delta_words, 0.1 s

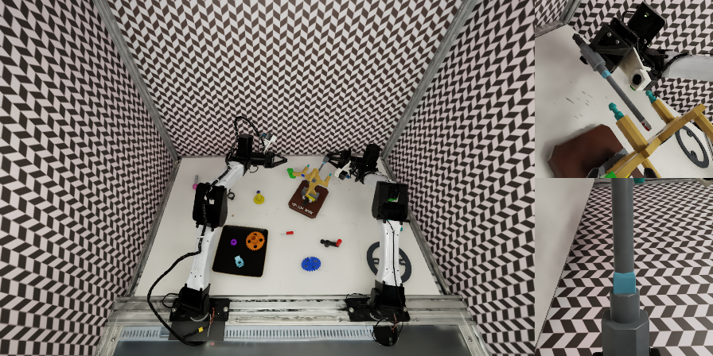R 278 749 723, -96 2 29, 0 -100 4, 22. L 58 693 659, 99 15 7, 15 -62 -77, 24. Camera 881, -1 78 63, 100 2 0

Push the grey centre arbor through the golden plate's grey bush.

R left 1 up 11 near 1 tipaway 2 close 22 L right 0 tipaway 0 open 1
